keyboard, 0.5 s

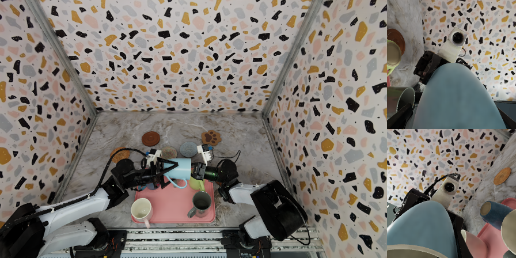R -27 672 362, -98 -9 17, 0 87 49, 8. L -59 646 331, 97 5 25, 5 -100 2, 91. Camera 886, 2 76 65, 100 -2 0

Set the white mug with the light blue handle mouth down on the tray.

R> d1 f2 w2 k1 x8 L> d1 f1 x53
